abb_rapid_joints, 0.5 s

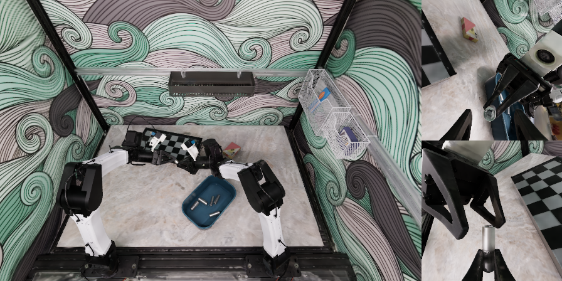R joints 31 119 72 19 -46 6, 388 71 136, 15 93 -32, 86 -28 -43, 13. L joints -6 111 73 -19 66 1, 401 107 159, 12 -93 -34, -55 -35 76, 49. Camera -131 -64 909, 65 -1 -76, 0 -100 1
T_ROB_R: MoveAbsJ [31.1,119.4,71.9,19.2,-46.4,5.8], vmax, fine, tool0;
T_ROB_R: g_MoveTo 13.3;
T_ROB_L: MoveAbsJ [-5.8,111.0,72.7,-19.2,66.2,1.1], vmax, fine, tool0;
T_ROB_L: g_MoveTo 49.0;

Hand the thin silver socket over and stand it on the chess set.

T_ROB_R: MoveAbsJ [31.1,119.4,71.9,19.2,-46.2,5.8], vmax, fine, tool0;
T_ROB_R: g_MoveTo 0.0;
T_ROB_L: MoveAbsJ [-6.2,111.3,72.7,-19.2,65.8,1.1], vmax, fine, tool0;
T_ROB_L: g_MoveTo 9.3;
